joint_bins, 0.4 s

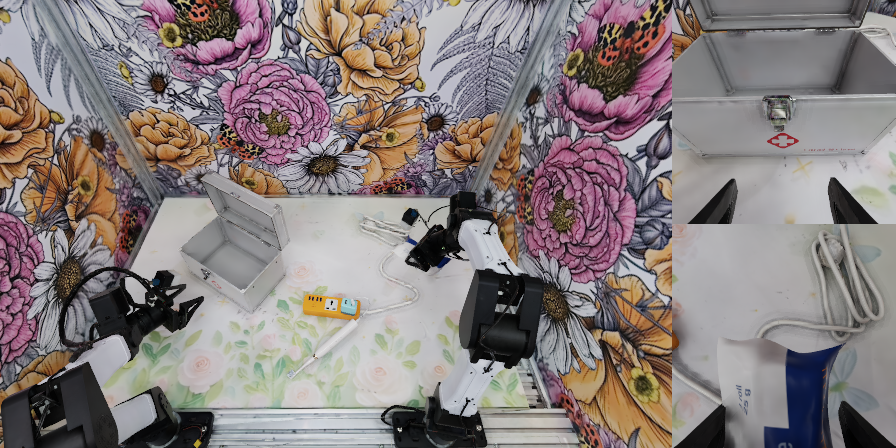R joints -10 102 81 -52 -27 -55, 399 -299 137, 35 39 -85, 75 -66 0, 78. L joints 27 67 18 7 53 37, 288 303 102, 77 -50 -40, -56 -83 -2, 64. Camera -130 -69 868, 65 -1 -76, 0 -100 1

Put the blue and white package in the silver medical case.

161 111 140 110 139 160 194 128 128 128 128 128 128 173
